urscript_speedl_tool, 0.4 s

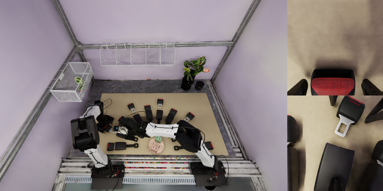R -156 866 332, -60 78 19, 11 -16 98, 0. L -290 888 386, 9 99 -5, 50 0 87, 76. Camera 912, -2 79 61, 100 2 0

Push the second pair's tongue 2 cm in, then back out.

speedl(in_tool([0.004, 0.001, 0.000, 0.01, 0.01, -0.01]), a=5) # right
rq_move(255) # right
speedl(in_tool([0.002, 0.000, 0.000, 0.00, 0.00, 0.00]), a=5) # left
rq_move(48) # left
